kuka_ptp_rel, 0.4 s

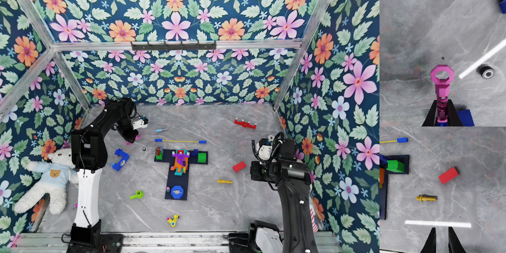R joints -13 54 54 -64 -17 -6, 218 -306 179, 45 18 -88, 0 -98 -20, 16. L joints -7 138 123 -76 1 39, 460 243 44, -3 0 -100, -72 -69 3, 13. Camera -119 -67 883, 62 1 -78, 0 -100 -1

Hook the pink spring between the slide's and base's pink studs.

R: GRIP(15.1)
L: PTP_REL {A1 -5.72, A2 -6.60, A3 -4.23, A4 -1.90, A5 -0.45, A6 -11.31}
L: GRIP(0.0)
